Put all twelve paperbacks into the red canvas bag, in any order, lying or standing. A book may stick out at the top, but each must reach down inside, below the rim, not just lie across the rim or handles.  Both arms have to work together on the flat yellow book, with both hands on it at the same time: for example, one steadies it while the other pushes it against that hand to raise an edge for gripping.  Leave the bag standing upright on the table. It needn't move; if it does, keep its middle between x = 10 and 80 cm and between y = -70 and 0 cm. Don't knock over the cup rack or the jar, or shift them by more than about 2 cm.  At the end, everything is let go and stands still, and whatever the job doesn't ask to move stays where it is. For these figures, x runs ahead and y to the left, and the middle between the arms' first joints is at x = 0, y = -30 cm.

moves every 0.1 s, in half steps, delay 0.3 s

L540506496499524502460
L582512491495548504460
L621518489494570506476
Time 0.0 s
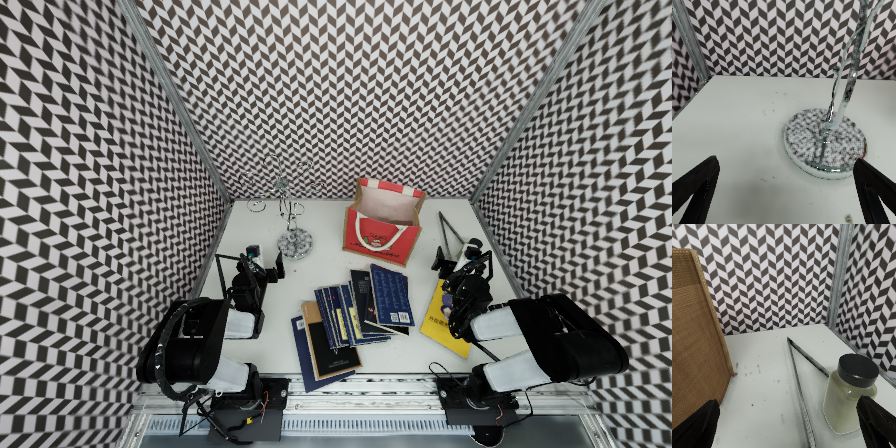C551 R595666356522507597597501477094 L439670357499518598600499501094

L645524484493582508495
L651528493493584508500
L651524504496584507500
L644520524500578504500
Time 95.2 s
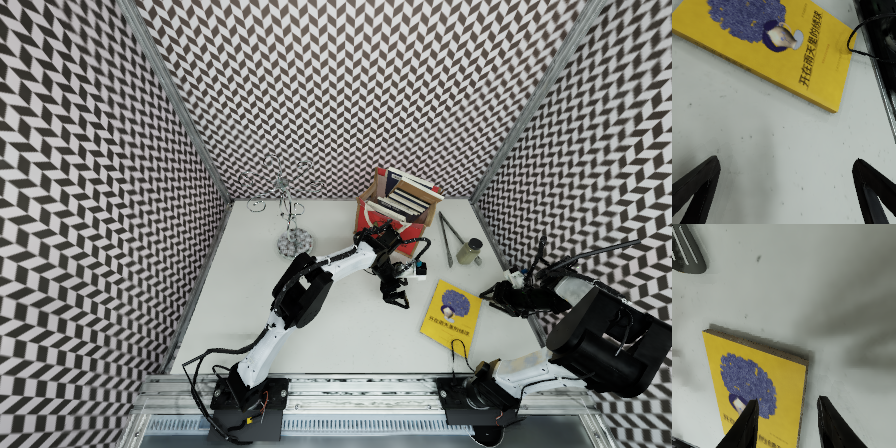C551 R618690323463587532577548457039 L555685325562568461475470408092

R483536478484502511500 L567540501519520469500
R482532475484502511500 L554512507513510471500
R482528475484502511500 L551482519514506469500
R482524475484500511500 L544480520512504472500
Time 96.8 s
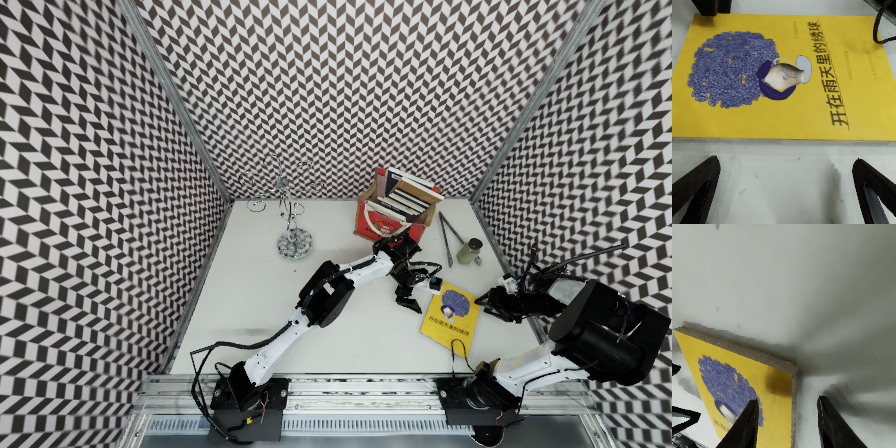C551 R616696321459588526574548453039 L571695325566561457446499416092

R502498504 L496504500
R502498504 L496504500
R502498504 L496504500
R502498504 L496504500
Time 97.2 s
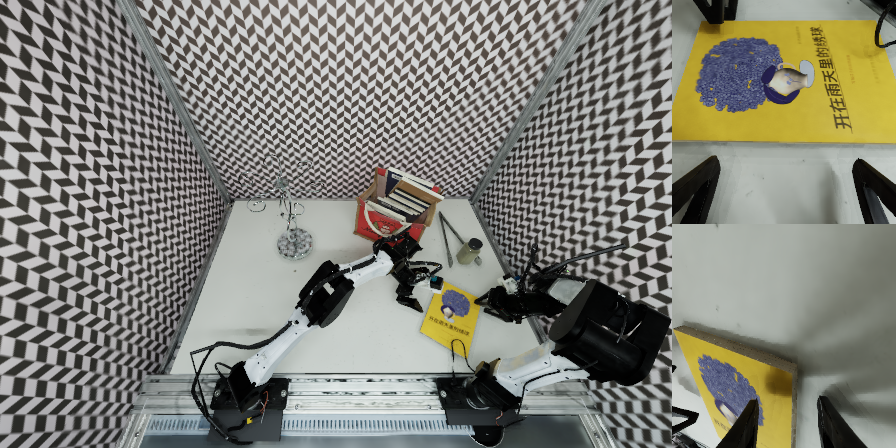C551 R616696320459588526574548453039 L572694326567561458446500416092

R502498504 L497504498
R502498504
R502498504
R502498504
R501498503501500498521 L508510498
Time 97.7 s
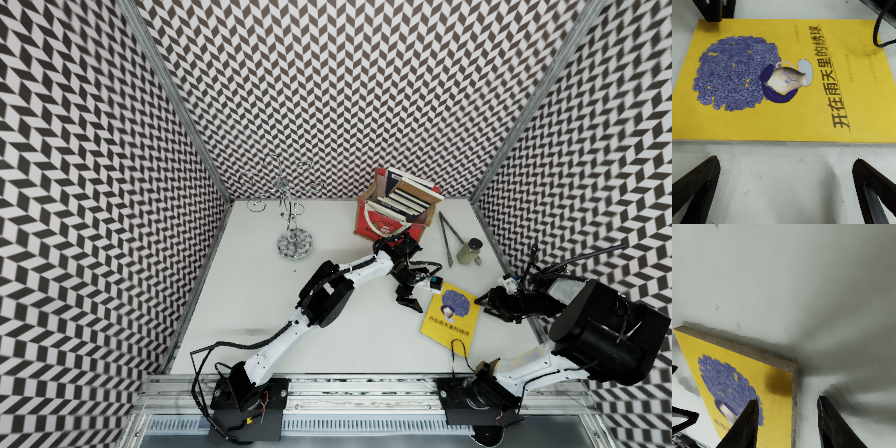C551 R616696320459588526574548453039 L571694325566561457446499416092

R499498502501500498521 L518516497
R499500502501500498511 L524518496
R505504499 L524518491
R505504499 L518512490
R505504499 L514508492
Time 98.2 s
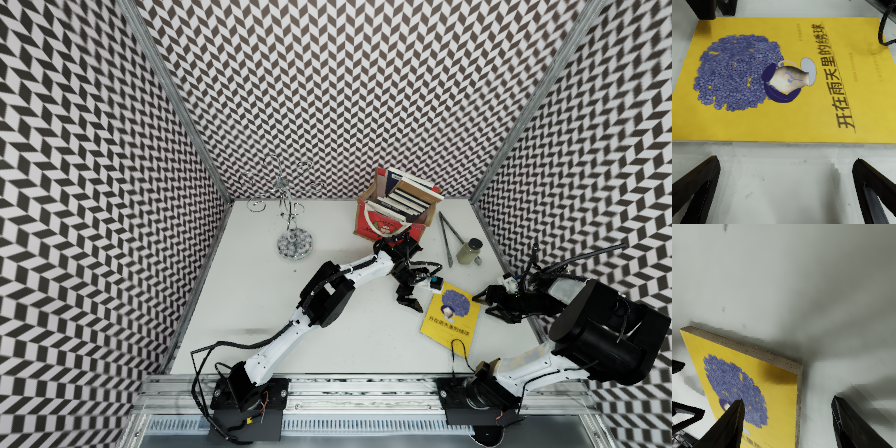C551 R615696321458587527573550453059 L572695326567561457446500416092

R504504498 L510504499
R504502498 L508506502
R502502497 L506506501
L506506501
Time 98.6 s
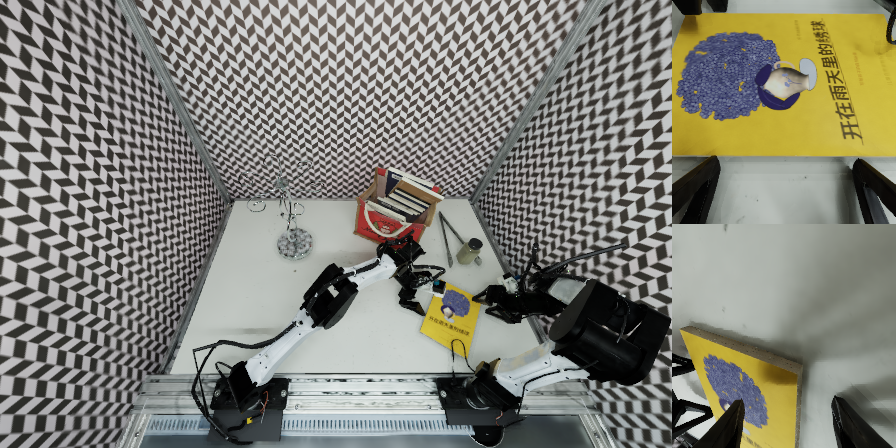C551 R615696321458587527573550453059 L574698324566561456445499416092

L504506500
L504506500
R497502498 L504506500
R497502498 L504508500
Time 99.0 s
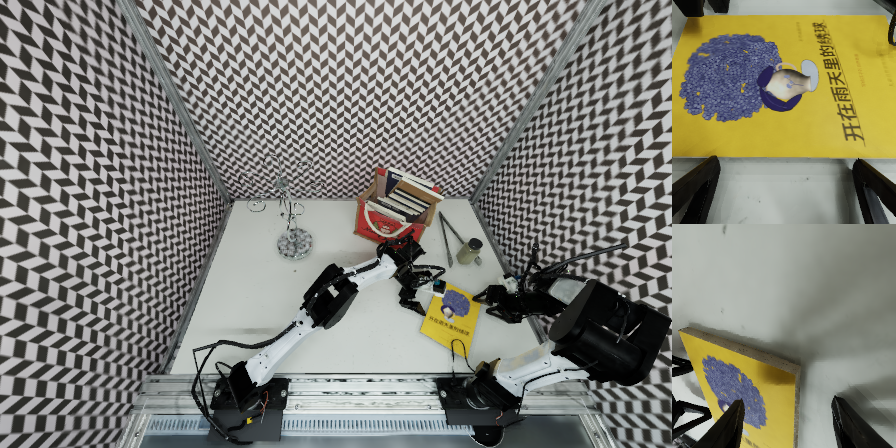C551 R616696321459587527574549453059 L574698324566561456445499416093

R497502498 L503508499
R497502498 L501508498
L499508497
L498508496
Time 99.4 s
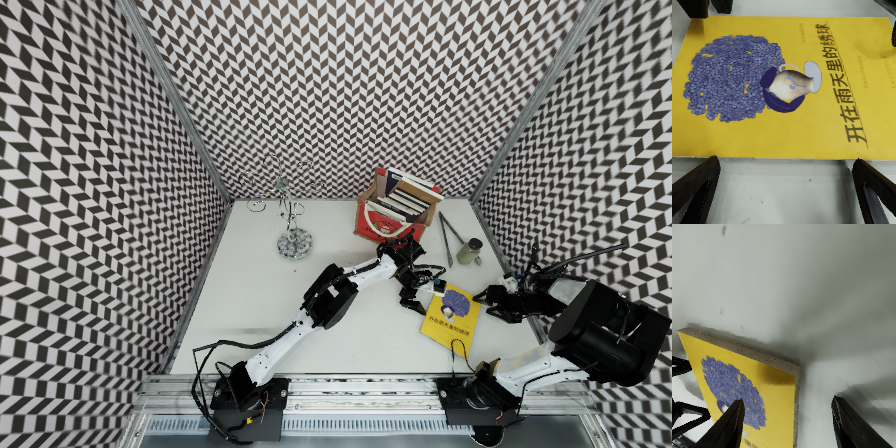C551 R616696321460587527574548453059 L575697324567561457446499416093

L498508496
L498508496
L498508496
L497508498
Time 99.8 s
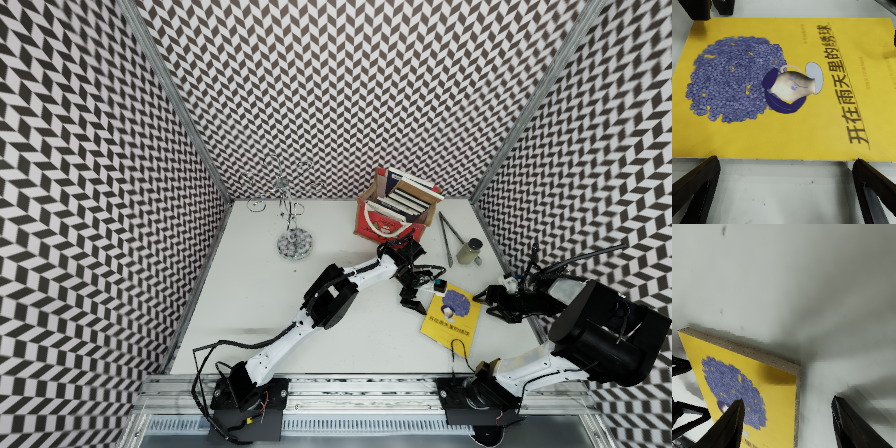C551 R616696321460588527574548453059 L575697325567561457446500416093

R491494495499504502500 L497508498
R483488490499510502500 L498508496
R482488499499510502500 L498508496
R480488509500508504500 L497508498
R485488521 L497508498
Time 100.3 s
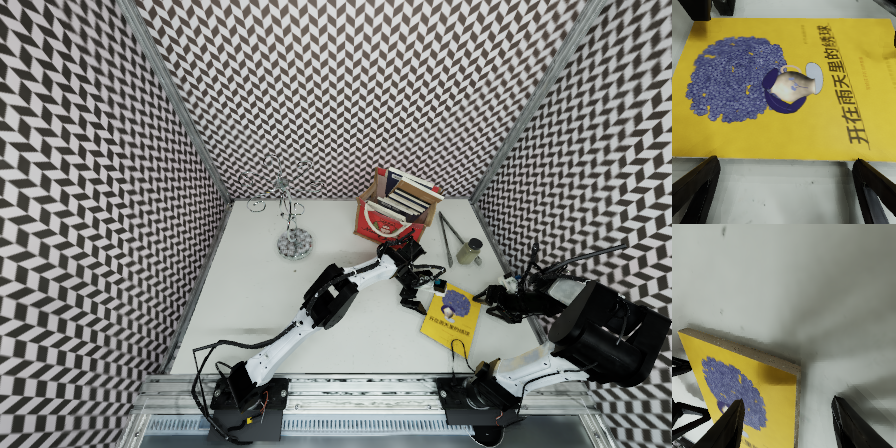C551 R616696321461588527574548453059 L575697325567560457447500416093

R483490525 L497508498
R484492523503504502500 L497508498
R483494520 L497508498
R483496517 L497508498
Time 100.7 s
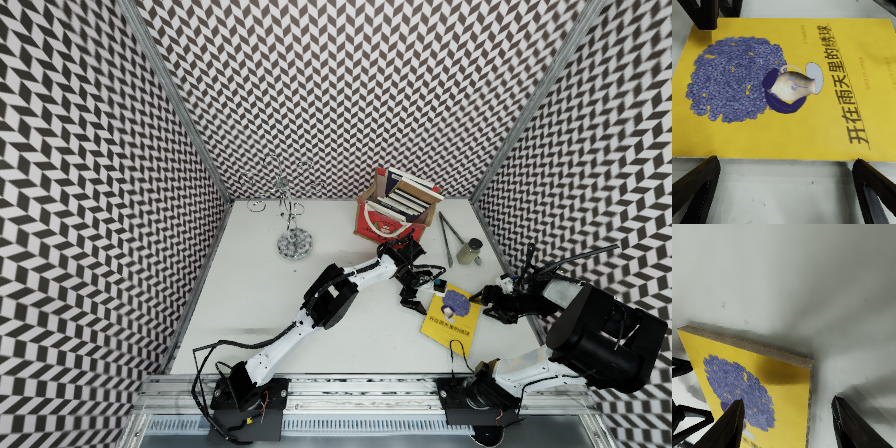C551 R613696321461588526573547450059 L575697325567560457447500416093

R484496516 L498508496
R482498515 L497508498
R477498514503502507500 L497508498
R472496516504500509500 L497508498
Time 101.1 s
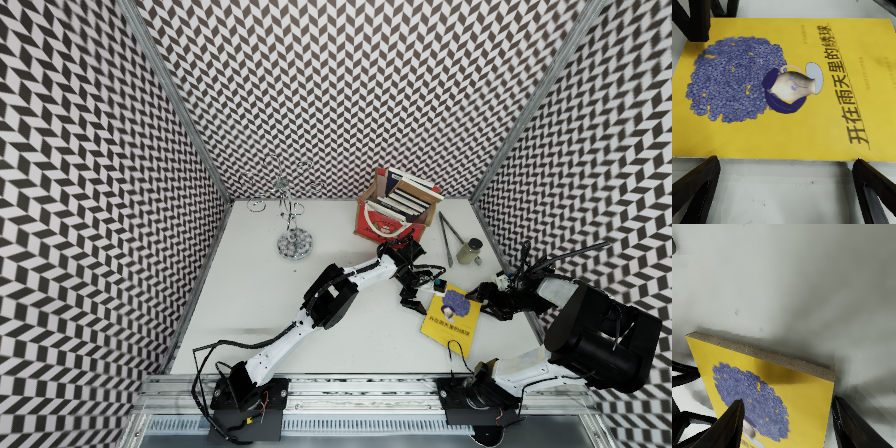C551 R611696323462589527573546450059 L575697325567560457447500416093

R466496517505498510500 L497508498
R466494517504498512500 L497508498
R465494516506496513500 L497508498
R463488515508496519500 L497508498
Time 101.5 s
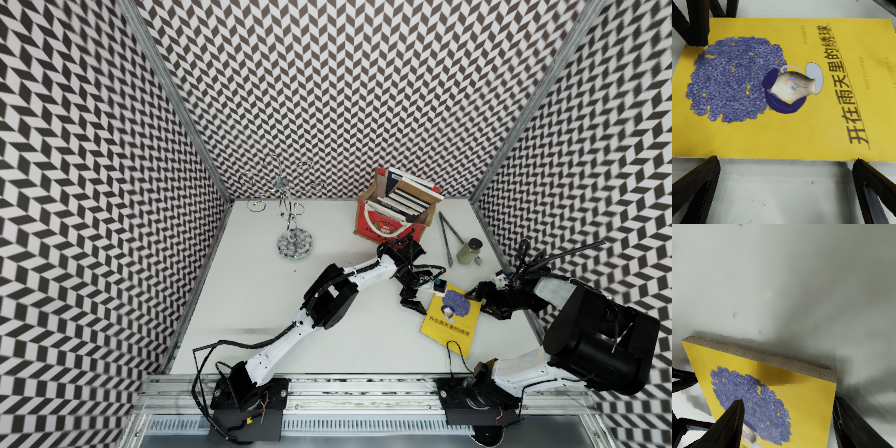C551 R610696324466590526574543448059 L575697325567560457447500416093

R461482514509494520500 L497508498
R457468514515492530500 L497508498
R451456515521492538500 L497508498
R450434517530492551500 L497508498
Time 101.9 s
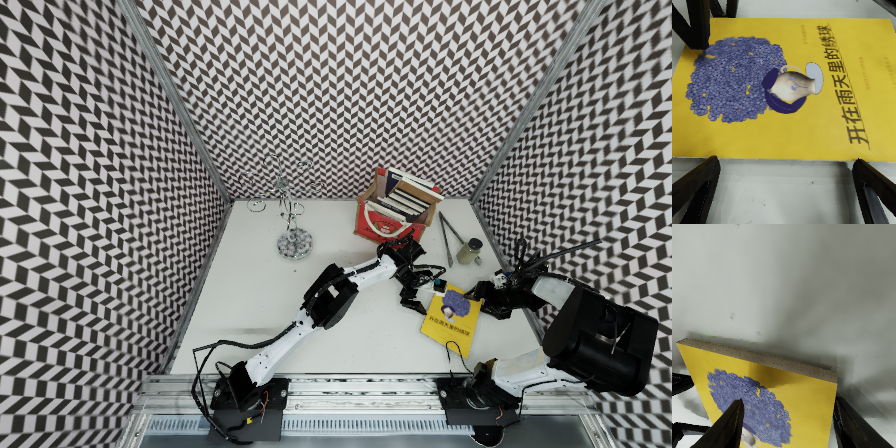C551 R610696324468592524575540447059 L575697325567560457447500416093

R449414516537492559500 L497508498
R448396518542492567500 L497508498
R446386519544494571500 L498508496
R449386523543496572500 L499508497
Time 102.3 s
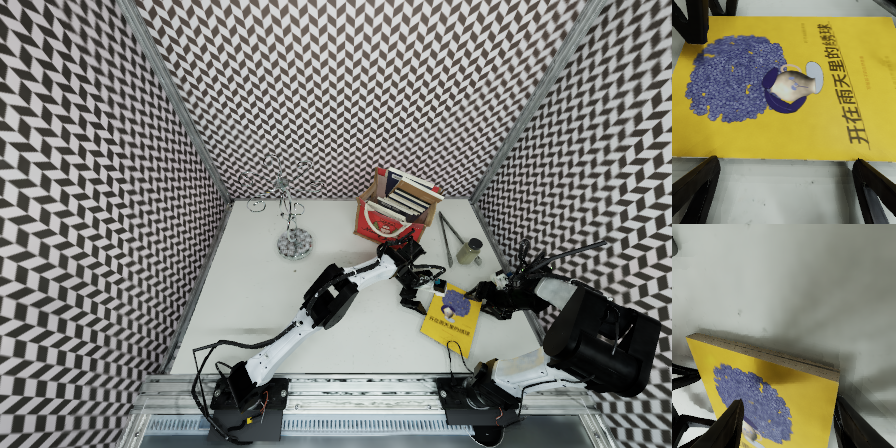C551 R610695324463589528573546450060 L575697325567560457447500416093

R450390526541498571500 L500506496
R452400530536500561500 L500506496
R458406531530504548500 L501506494
R466420533522506534500 L502506492
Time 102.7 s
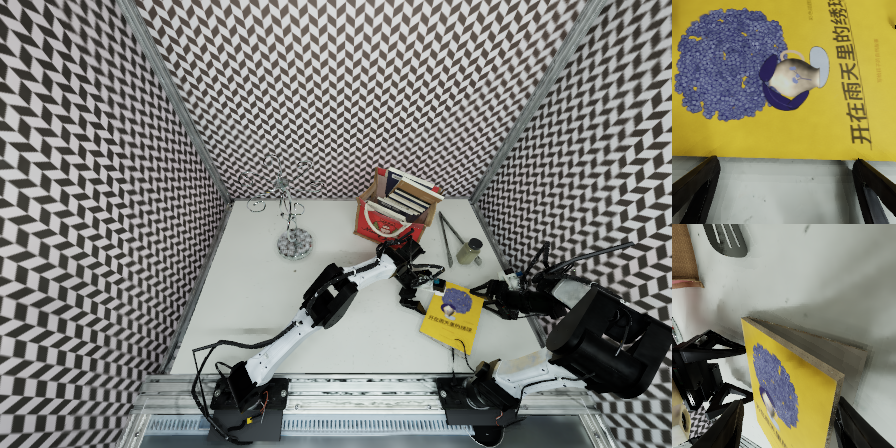C551 R609685324445574539562567459060 L575698325567560457447499415093

R471432536516506524500 L502504492
R471446536511504513500 L502504492
R472454535507506504500 L502504492
R476470537498498499500 L502504492
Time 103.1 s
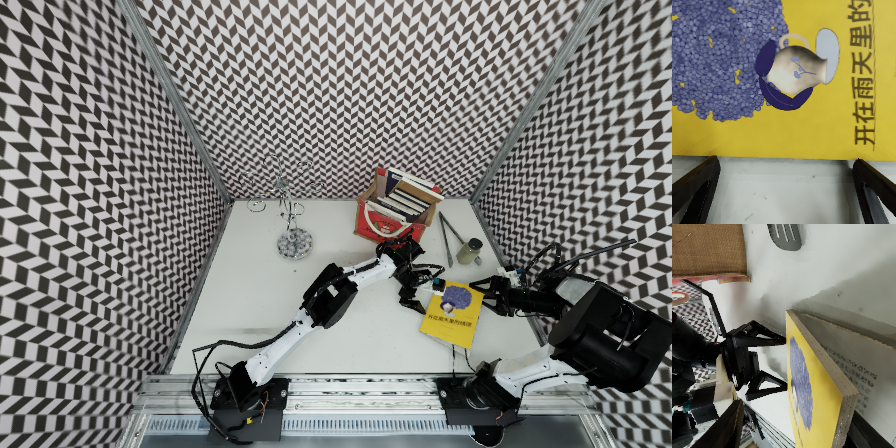C551 R604679326434561544550579465060 L575698325567561458447499415093

R478486536489492498500 L502504492
R483496536487488499500 L503502490
R489496538488488500500 L503502490
R493490526493494503500 L502502492
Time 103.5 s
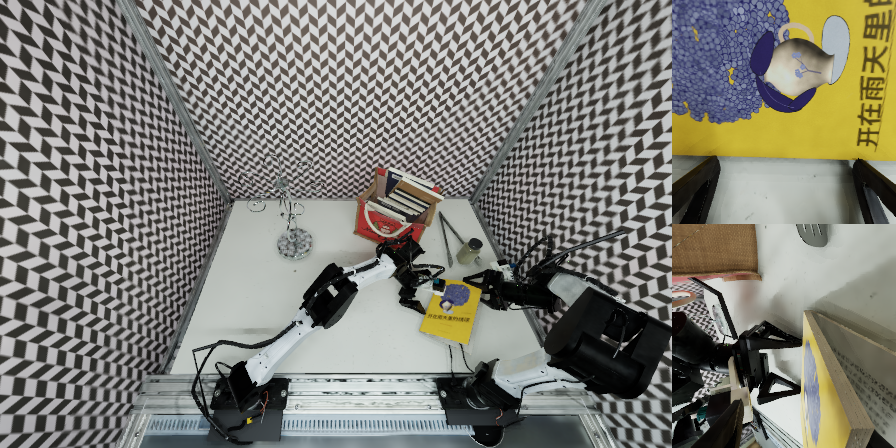C551 R599677329434563541552578465060 L575698325567561458447499415093

R496482519 L502502492
R499478513501502505500 L502502492
R500478512503502507500 L502502492
R499476513503502507500 L502502492
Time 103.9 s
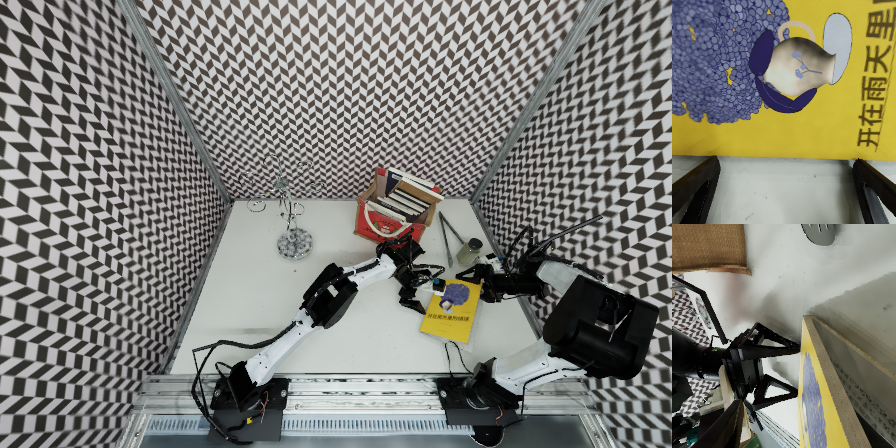C551 R597679333433567532557574463060 L575698325567561458447499415093

R499476513503502507500 L502502492
R498478511503502507500 L502502492
R498484508503502507500 L500502493
R495490504503500507500 L499502495
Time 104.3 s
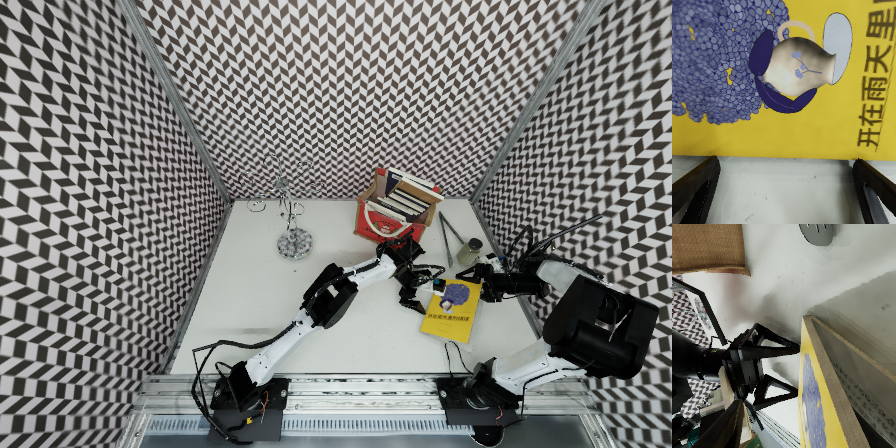C551 R597679333433568531557573462060 L575698325567561458448500415093

R495492504503500507500 L499502495
R496494502 L498500496
R498496503 L498500496
L498500496
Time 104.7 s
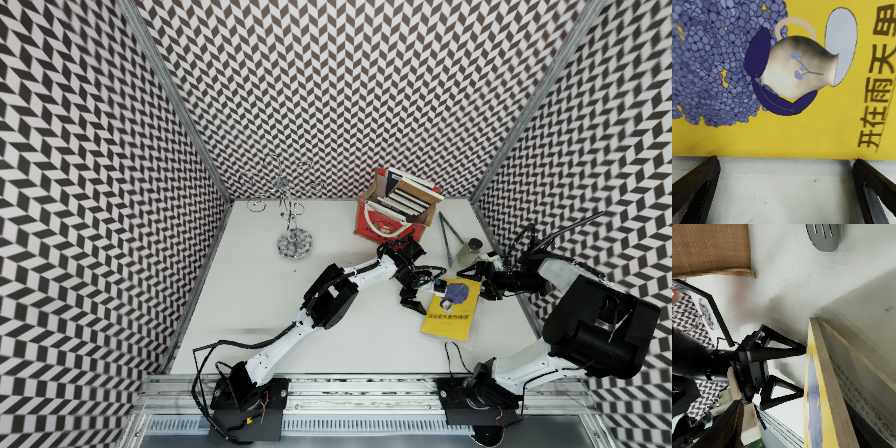C551 R597677334433567532556574462060 L575698325567562459447500415093

hold
hold
hold
hold
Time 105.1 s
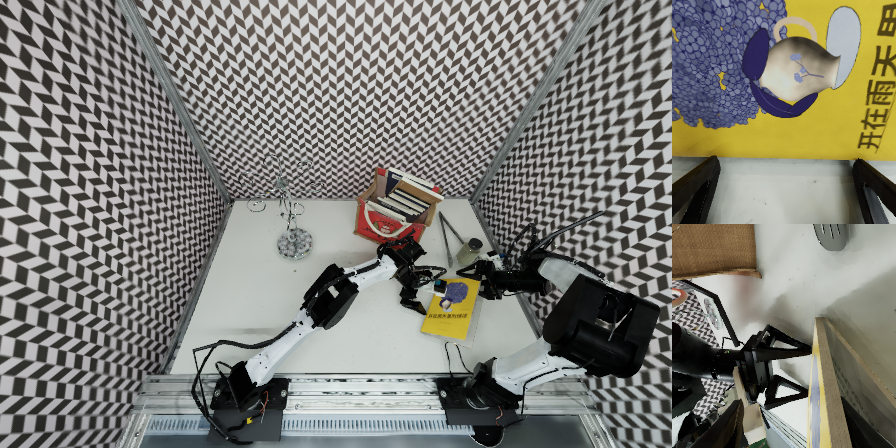C551 R597676335431565532554575463060 L575698325567562459447500415093

hold
R508510495501500498460 L497496498
R511516490499500497460 L492492498
R508516491498500499460 L483484501500502500500
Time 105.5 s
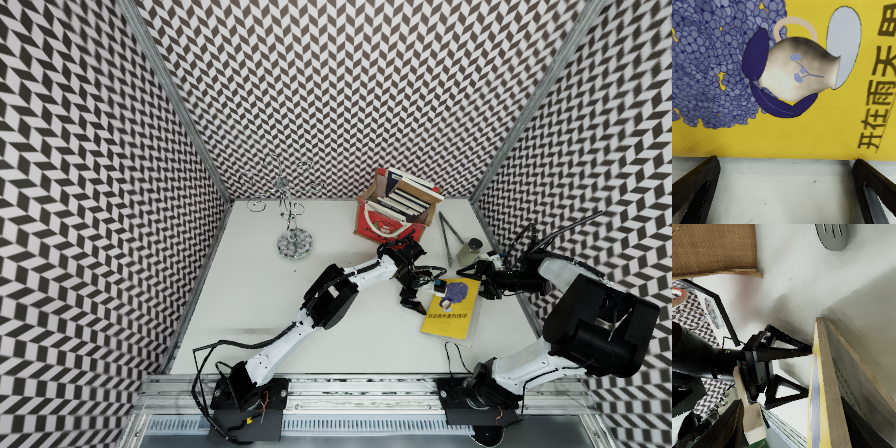C551 R597676335431565532554576463060 L575698325567562459447500415093

R504512493498500499477 L474478505
R488500500500502507487 L451466508
R474482505504502516492 L435454508
R475482503503504518492 L420434517
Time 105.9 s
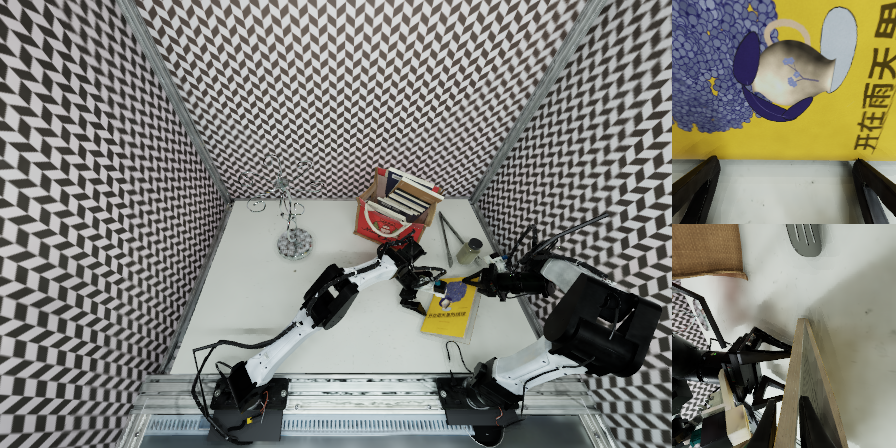C551 R601680333435570531559571462011 L575698325567561458446501416093

R477484500502504515493 L415416533
R482464491508496507493 L419404545503494495500
R485442486514490499493 L428392557506492490500
R488404481532482486493 L451390555509492485500
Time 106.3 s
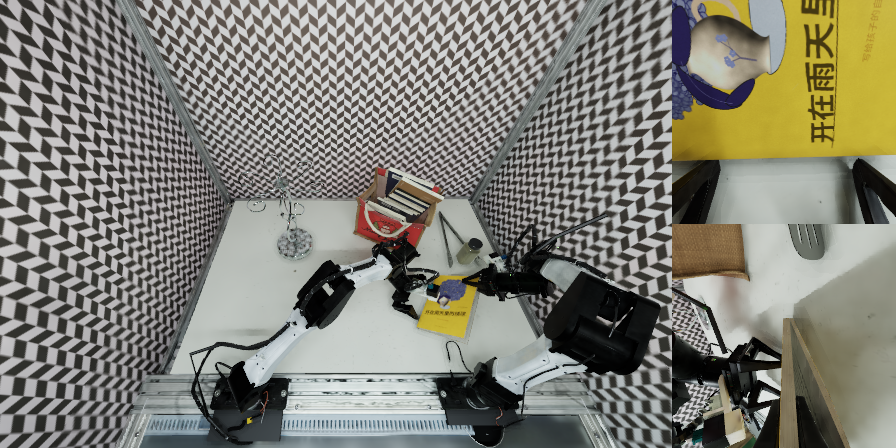C551 R599679334433567532557574464008 L566698321563563454443496418093

R492370479548478475493 L468396546510494483500
R489356475559474463493 L483414536509496485500
R486356468564472459493 L489428533508496486500
R484368465562472455493 L493434531507494485500
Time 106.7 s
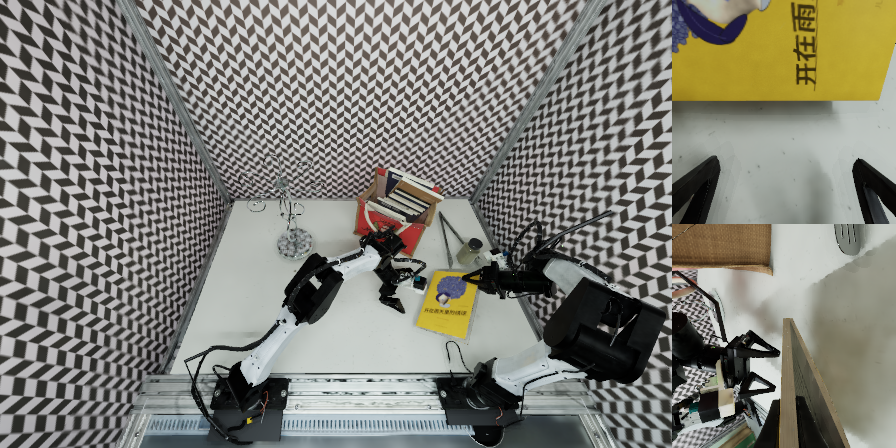C551 R597670334432563536559577475008 L556692324562564454445494417093

R484374465560472454493 L498432534507494485500
R479376464561474453493 L498432534509494485500
R477374465564474452493 L500432535509494485500
R469372465567476451493 L501436533509494485500
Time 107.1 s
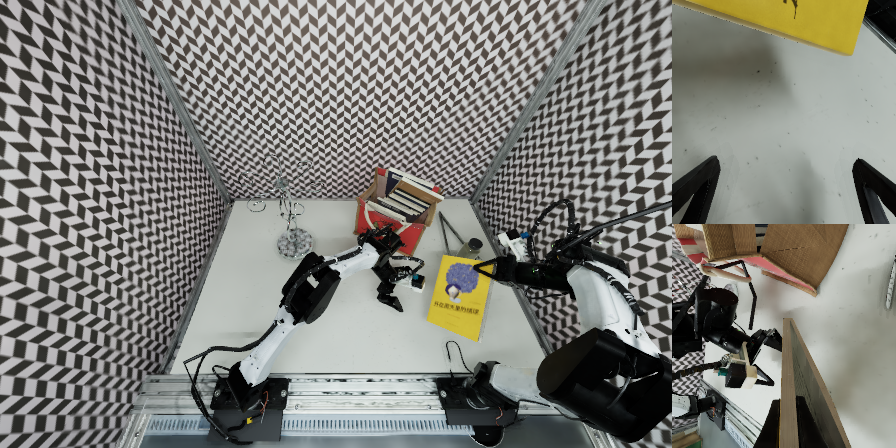C551 R595647330439562549575566510008 L555690324561564454444493417093

R466368468569476451493 L502446527507494488500
R457364470571478452493 L504468516505498491500
R454358475573478453493 L506490506
R448356478575476456493 L504504500
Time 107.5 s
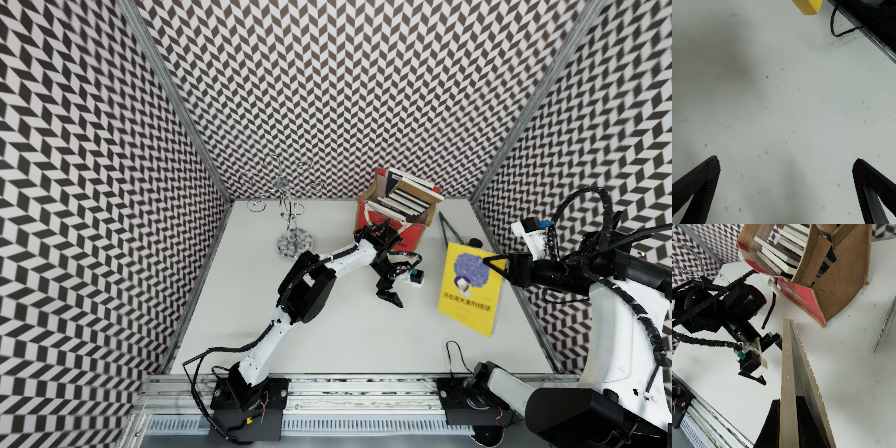C551 R590627325445556561583540539008 L554685327564563456446497416093

R448352485577474457493 L503510499
R448348497579474461493 L503510499
R449342504580472464493 L503510499
R442342514583474470493 L500510500
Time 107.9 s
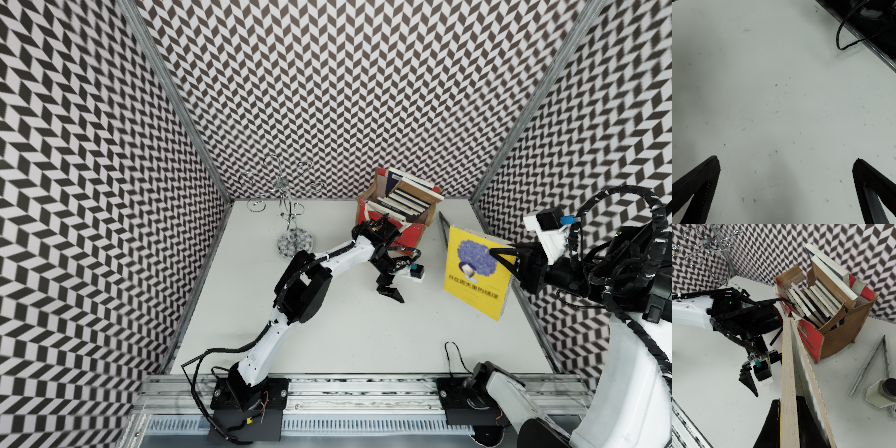C551 R580606319445543572581507558008 L554681328566561457446500416093

R442342523585476474493 L500510500
R438358549581476481493 L500510500
R443362571584484485493 L500510500
R450388610573488488493 L500510500
